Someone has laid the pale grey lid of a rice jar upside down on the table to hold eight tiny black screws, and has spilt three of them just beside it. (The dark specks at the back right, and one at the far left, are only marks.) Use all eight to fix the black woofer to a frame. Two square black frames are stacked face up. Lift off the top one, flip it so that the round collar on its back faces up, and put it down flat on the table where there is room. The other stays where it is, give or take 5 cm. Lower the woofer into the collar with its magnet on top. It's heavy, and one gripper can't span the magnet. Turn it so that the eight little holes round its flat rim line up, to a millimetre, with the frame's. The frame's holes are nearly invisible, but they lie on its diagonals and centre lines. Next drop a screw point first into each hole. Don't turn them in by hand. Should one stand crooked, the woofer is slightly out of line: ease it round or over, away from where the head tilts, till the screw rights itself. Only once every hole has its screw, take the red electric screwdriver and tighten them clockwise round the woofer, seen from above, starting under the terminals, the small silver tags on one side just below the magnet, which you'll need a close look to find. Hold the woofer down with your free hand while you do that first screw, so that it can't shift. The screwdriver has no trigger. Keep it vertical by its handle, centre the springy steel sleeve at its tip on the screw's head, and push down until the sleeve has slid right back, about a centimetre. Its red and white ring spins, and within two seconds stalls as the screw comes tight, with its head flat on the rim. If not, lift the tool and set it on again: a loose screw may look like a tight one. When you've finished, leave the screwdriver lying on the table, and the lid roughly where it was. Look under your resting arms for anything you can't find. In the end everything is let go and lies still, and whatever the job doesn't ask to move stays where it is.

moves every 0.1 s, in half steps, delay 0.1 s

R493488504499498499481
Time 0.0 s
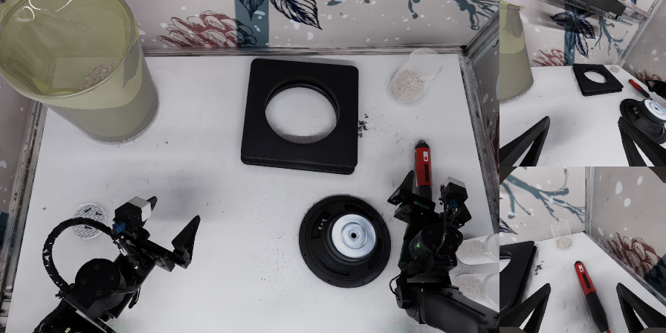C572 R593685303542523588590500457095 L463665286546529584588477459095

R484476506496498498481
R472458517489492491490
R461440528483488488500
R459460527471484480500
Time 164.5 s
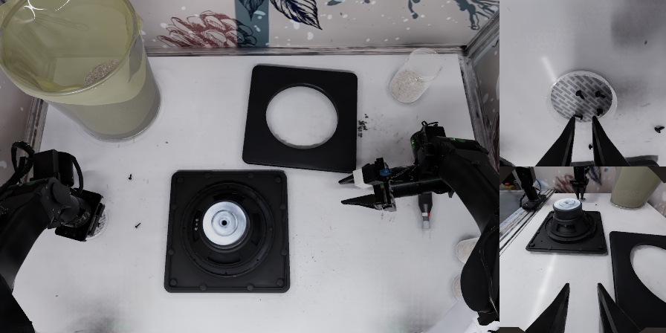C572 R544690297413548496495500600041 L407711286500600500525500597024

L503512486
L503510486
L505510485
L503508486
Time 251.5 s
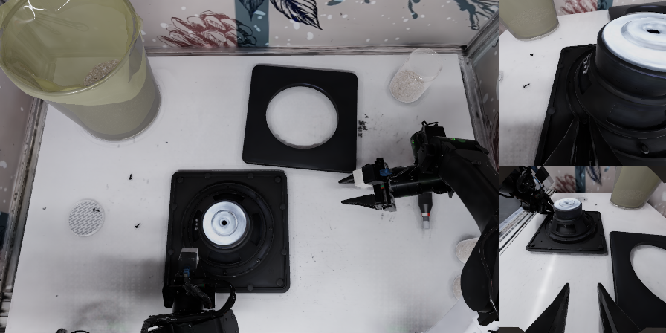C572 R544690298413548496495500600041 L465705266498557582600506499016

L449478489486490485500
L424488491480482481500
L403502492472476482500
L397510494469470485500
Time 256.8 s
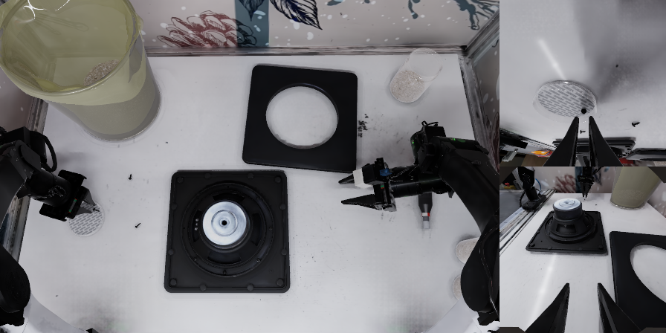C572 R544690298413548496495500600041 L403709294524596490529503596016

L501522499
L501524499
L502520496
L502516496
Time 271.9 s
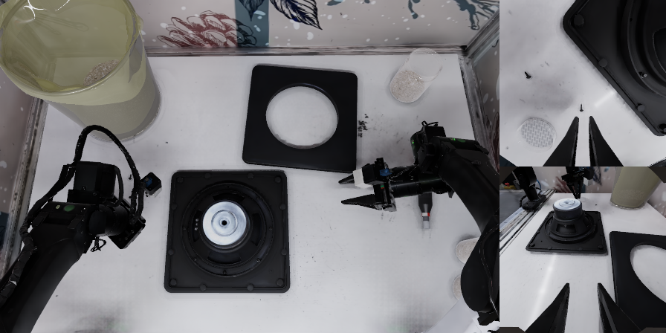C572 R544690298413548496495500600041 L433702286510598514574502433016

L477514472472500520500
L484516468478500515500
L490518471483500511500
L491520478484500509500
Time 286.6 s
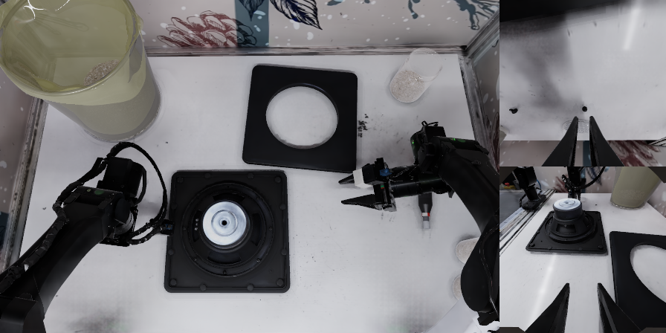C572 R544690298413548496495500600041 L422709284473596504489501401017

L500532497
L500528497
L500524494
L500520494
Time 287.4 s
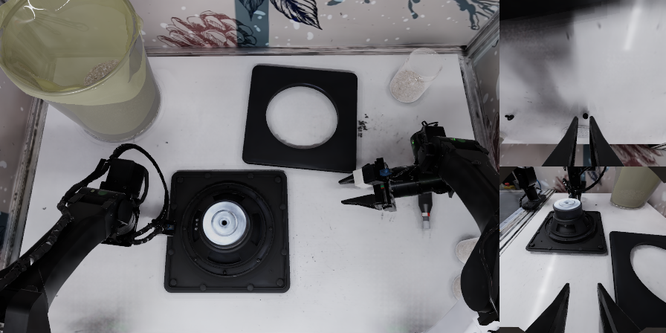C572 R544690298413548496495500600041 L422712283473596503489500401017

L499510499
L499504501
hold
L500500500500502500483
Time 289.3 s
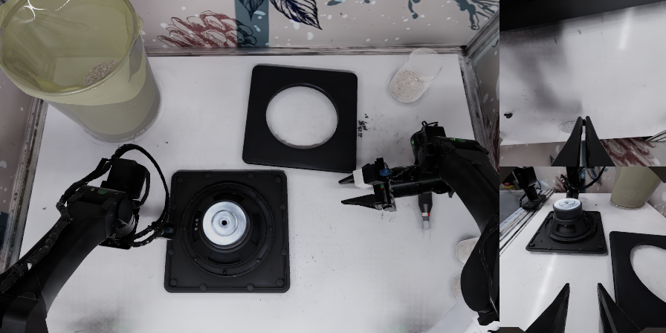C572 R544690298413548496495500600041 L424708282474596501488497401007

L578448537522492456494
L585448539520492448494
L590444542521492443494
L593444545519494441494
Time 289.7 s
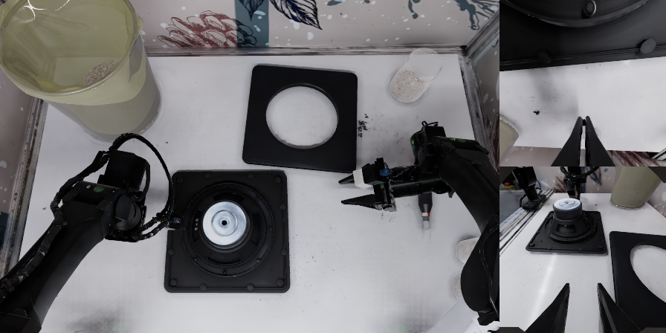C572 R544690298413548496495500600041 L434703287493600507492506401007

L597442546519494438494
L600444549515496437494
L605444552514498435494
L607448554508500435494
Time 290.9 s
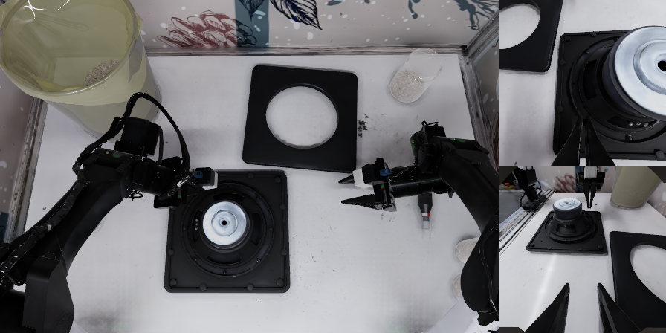C572 R544690298413548496495500600041 L471699302563577499498500400007

L553474528497504462494
L542478521501504469494
L532484517502502476494
L529490517504502480494
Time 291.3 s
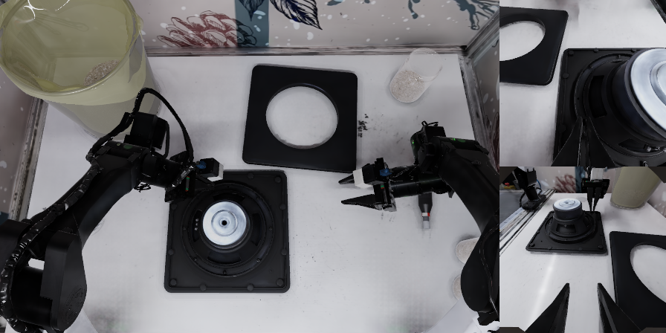C572 R544690298413548496495500600041 L476700304572570496497496400007

L525494515502502482494
L524494514504502483494
L522496512504502483494
L522496512504502483494
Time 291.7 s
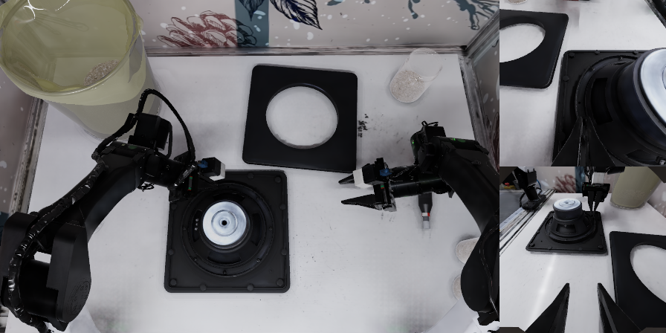C572 R544690298413548496495500600041 L477702305574568495497496400007

L519494509502502485494
L517492506502502487494
L515488505502502487494
L515486505503502489494
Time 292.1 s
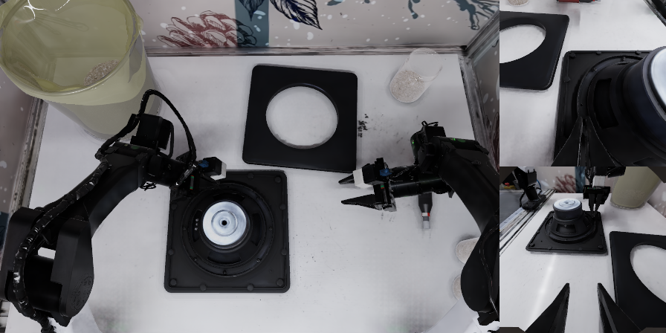C572 R544690298413548496495500600041 L478703305575566495497496400007

L514486503502502490494
L513486505502502490494
L510488505500500492494
L507490505502500493494
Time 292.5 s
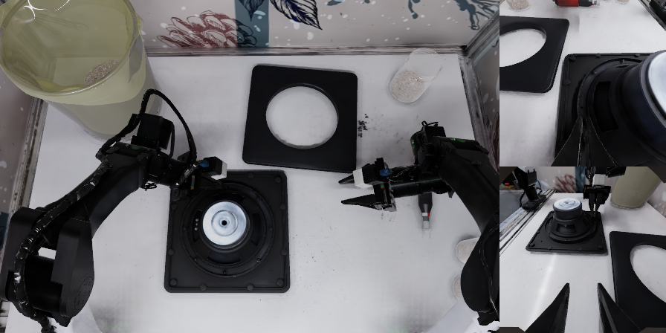C572 R544690298413548496495500600041 L479702305576564495496497400007

L504494504
L503496503
hold
hold
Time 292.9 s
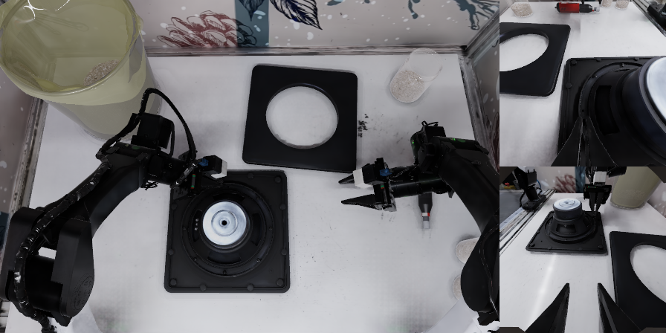C572 R544690298413548496495500600041 L480701306578562495496497400007

hold
L507500502
L514500503
L514500503
L515500505
L514502506
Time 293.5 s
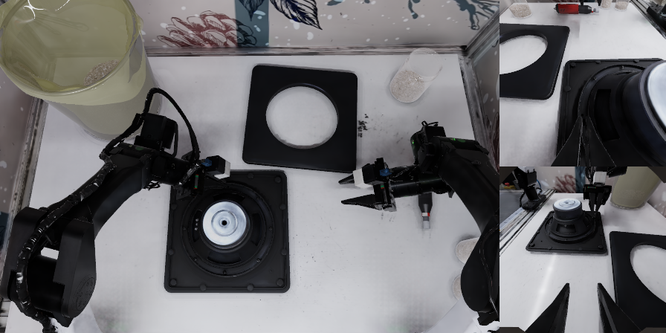C572 R544690298413548496495500600041 L482701305578562494495497400007

L514500509
L511506506
L507512505
L501510504
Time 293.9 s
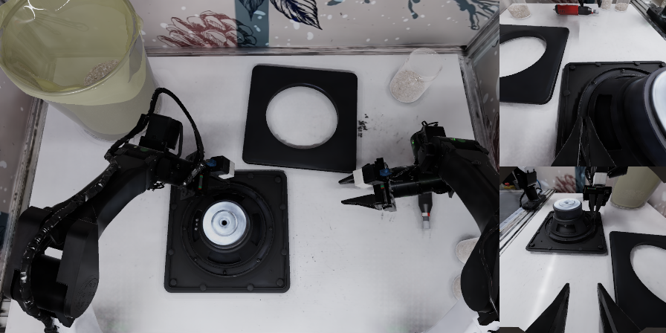C572 R544690298413548496495500600041 L485702306579562494495497400007

L499510501
L497510500
L497510497
L497510497
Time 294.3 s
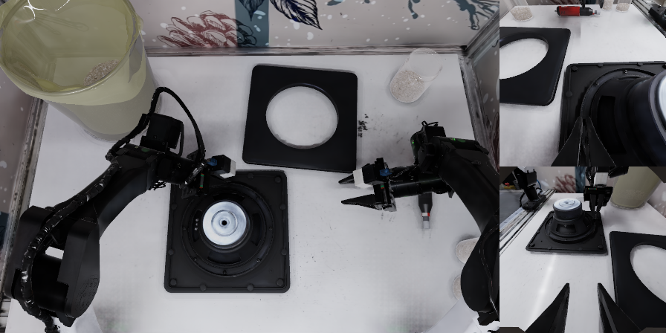C572 R544690298413548496495500600041 L485701306579561495496498400007

L496512496
L497510497
L496508498
L497506500
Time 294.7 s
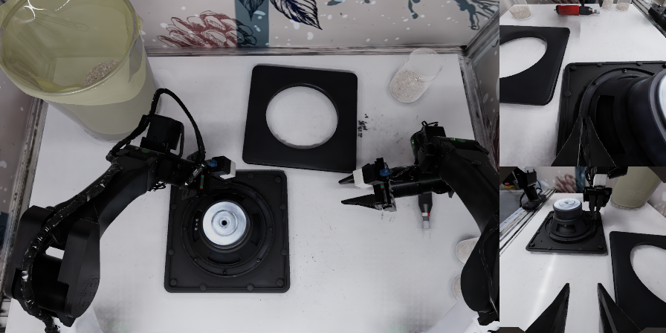C572 R544690298413548496495500600041 L485702306579561495496497400007

L499504501
L499504501
hold
hold
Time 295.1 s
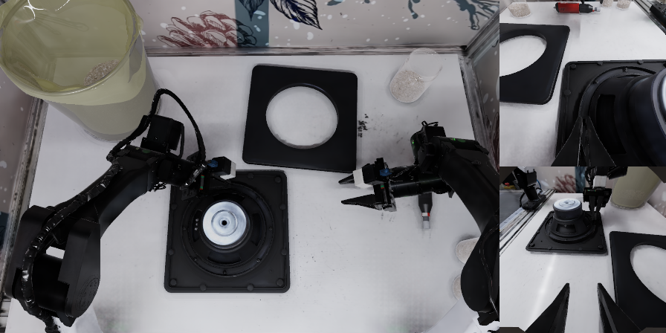C572 R544690298413548496495500600041 L485703306578562495496497400007

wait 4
L501502501
L501506501497500500494
L501508501
L500508503
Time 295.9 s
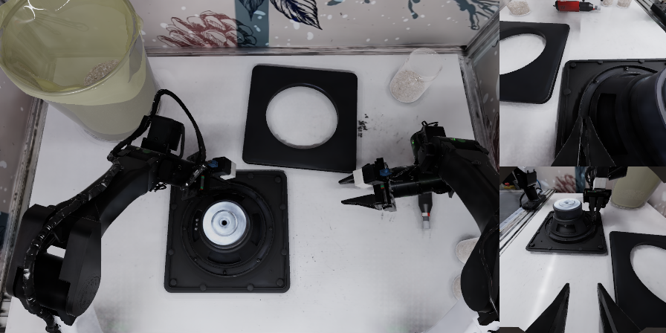C572 R544690298413548496495500600041 L485704306578563495496496400007

L500504503
hold
hold
hold
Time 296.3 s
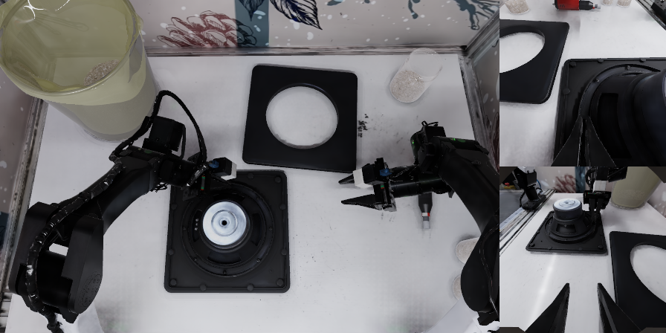C572 R544690298413548496495500600041 L485705306578562495496497400007

hold
L499500501497500500514
L500500500497500500507
hold
hold
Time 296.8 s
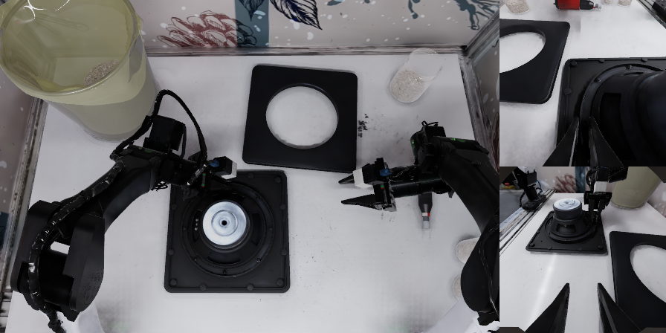C572 R544690298413548496495500600041 L485705306578563494496496400014

hold
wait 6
L499484501
L497472500
L483456502501490504500
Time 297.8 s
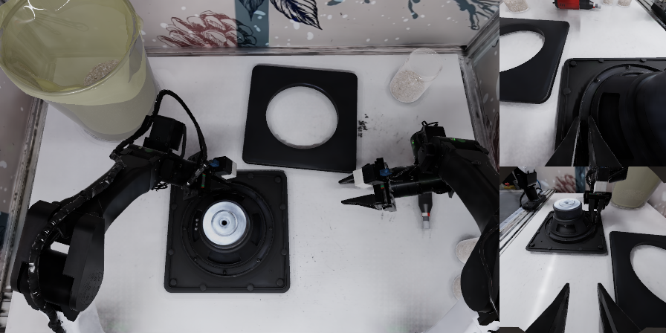C572 R544690298413548496495500600041 L485705306578563494496495400014

L470442503505482509500
L450428499509468513500
L436424499515458516500
L431440499513452518500
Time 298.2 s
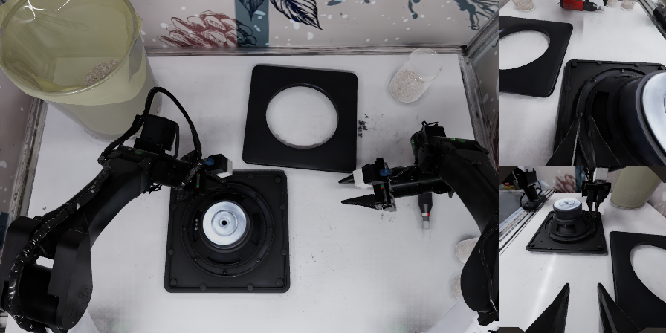C572 R544690298413548496495500600041 L480696304575566501506495400013

L430456504513448518500
L427478510509446516500
L423492511506444516500
L421500518507442513500
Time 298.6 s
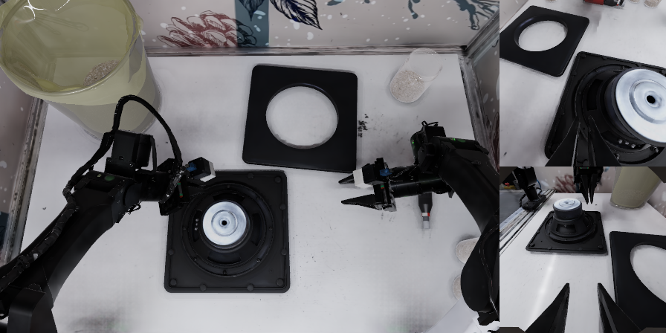C572 R544690298413548496495500600041 L469692300567572518530497405013

L421502521507442513500
L423500525508442512500
L424498530509442510500
L422498531511442509500
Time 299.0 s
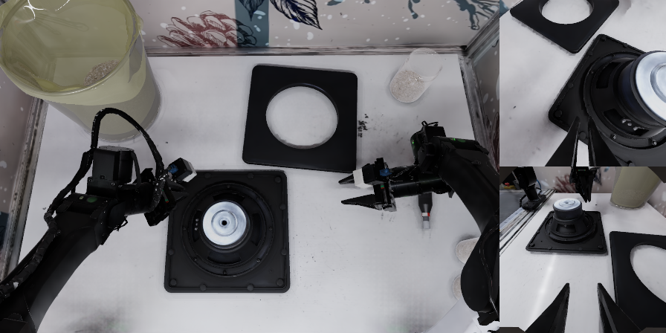C572 R544690298413548496495500600041 L458695300555577532554496416013

L422498534512442508500
L422498537512442508500
L422496539514442506500
L423494544515440505500
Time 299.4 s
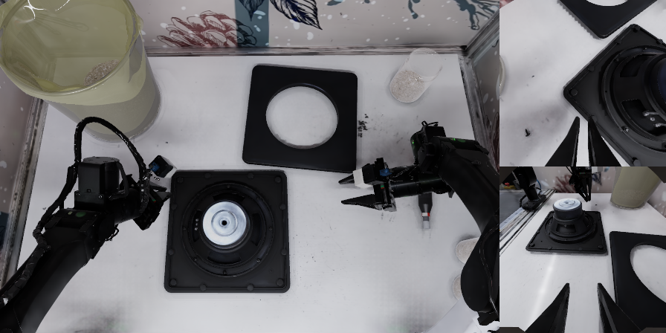C572 R544690298413548496495500600041 L449698301544580541572497430013

L422492545515440505500
L423490549517440504500
L420488552517440504500
L421492553517440504500
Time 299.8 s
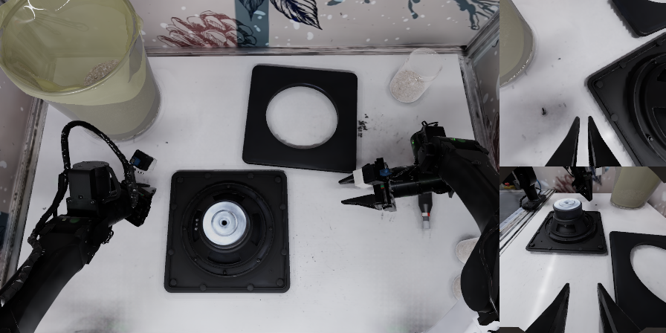C572 R544690298413548496495500600041 L438701305528581552589498455013

L423496552515440502500
L440498542513454502500
L446502539513458502500
L450500538513460502500
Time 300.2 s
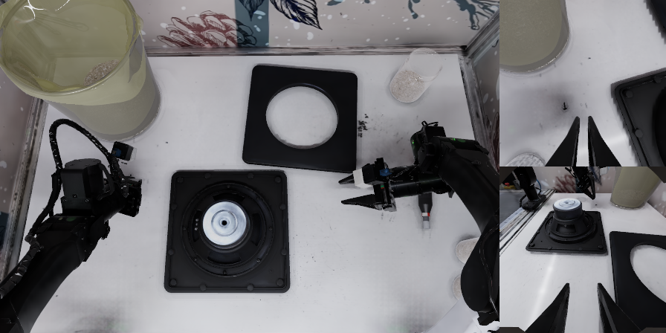C572 R544690298413548496495500600041 L430702309516580558597498475013

L452498539514462503500
L460492534514470503500
L469492528515478505500
L475494526515482505500
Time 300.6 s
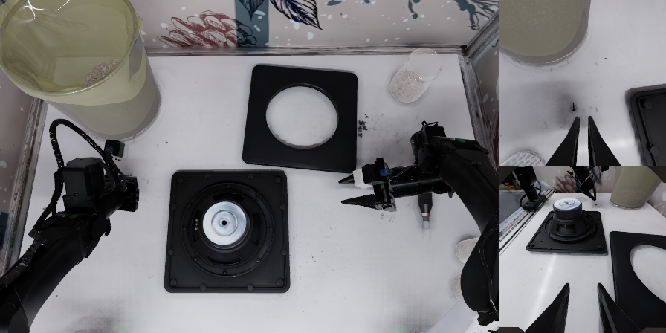C572 R544690298413548496495500600041 L427704311510580559599498487013

L478500520515486505500
L481506515513488505500
L483508511513488505500
L482508513513488505500
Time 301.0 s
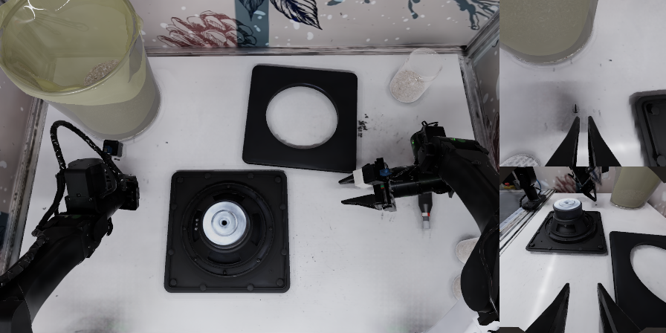C572 R544690298413548496495500600041 L426706312508580560599498490013

L484502515513490505500
L485496516513492505500
L485490516513492505500
L487488515513492505500
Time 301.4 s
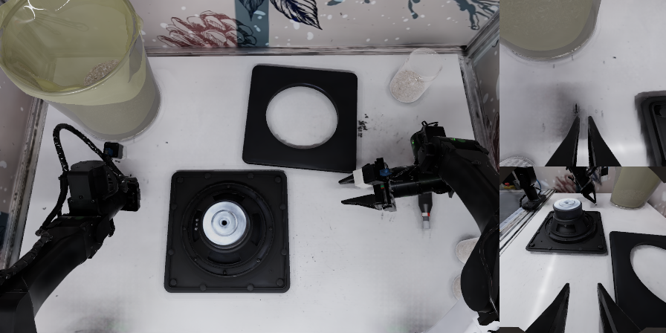C572 R544690298413548496495500600041 L426708312507579560600498492013

L487490512513492505500
L487490512511494506500
L490490512510494505500
L492488512508496503500
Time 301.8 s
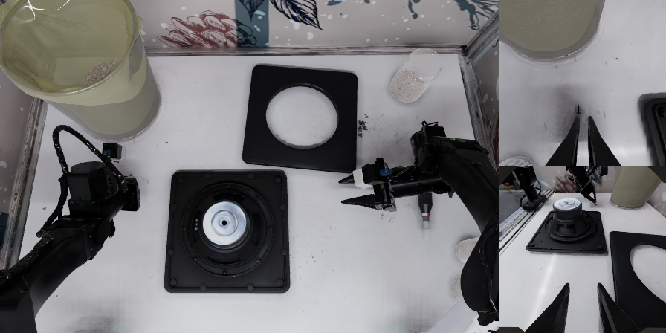C572 R544690298413548496495500600041 L424708312504578562600499494013

L495490510507498502500
L498496504
hold
hold
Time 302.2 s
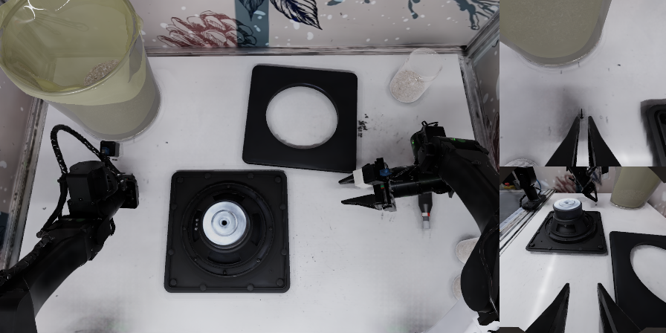C572 R544690298413548496495500600041 L424707314503576565600500495013

hold
hold
L499508499500498500500
L497516500
L496522501500496500500
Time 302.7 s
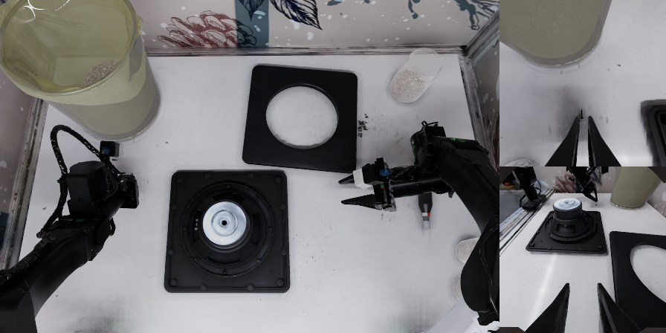C572 R544690298413548496495500600041 L424707314502576565600500496013

L494524503
L494520503
L497516503
L497514503
